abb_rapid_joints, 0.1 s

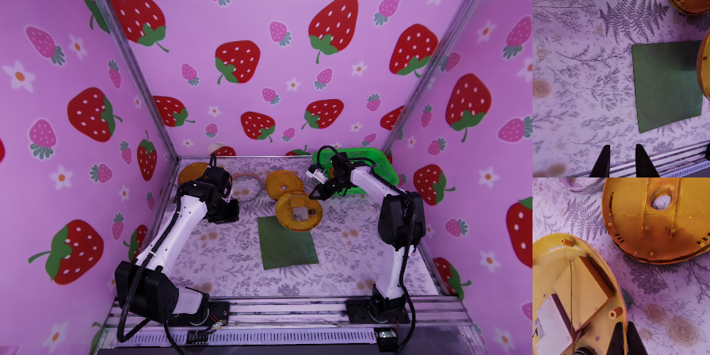R joints 12 117 94 -55 -37 -24, 411 -125 111, 7 62 -78, 66 -62 -43, 4. L joints -16 80 75 -70 12 -19, 266 190 186, 19 -28 -94, 0 -96 29, 21. Camera -118 77 874, 64 -1 -77, -1 -100 0
T_ROB_R: MoveAbsJ [11.9,116.6,94.3,-54.7,-37.4,-24.3], vmax, fine, tool0;
T_ROB_R: g_MoveTo 3.6;
T_ROB_L: MoveAbsJ [-16.0,80.1,75.5,-69.8,12.4,-19.4], vmax, fine, tool0;
T_ROB_L: g_MoveTo 20.7;

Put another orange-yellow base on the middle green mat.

T_ROB_R: MoveAbsJ [15.4,117.6,91.7,-53.7,-39.8,-28.6], vmax, fine, tool0;
T_ROB_R: g_MoveTo 0.0;
T_ROB_L: g_MoveTo 20.3;
